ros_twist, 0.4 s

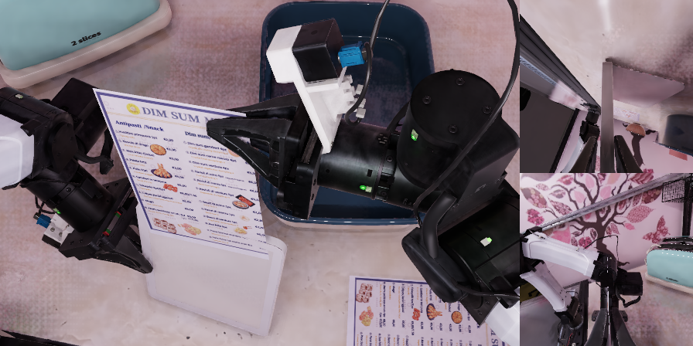R 223 40 362, 12 99 -8, 94 -14 -30, 0. L 159 140 94, -32 -64 -70, 94 -15 -29, 14. Camera 8 -28 808, 37 7 -93, 18 -98 0

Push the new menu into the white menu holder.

right_twist: {linear: {x: -0.005, y: -0.005, z: -0.011}, angular: {x: 0.03, y: 0.01, z: -0.01}}
right_gripper: {position: 0.000}
left_twist: {linear: {x: 0.000, y: 0.001, z: 0.000}, angular: {x: 0.00, y: 0.00, z: 0.00}}
left_gripper: {position: 0.000}
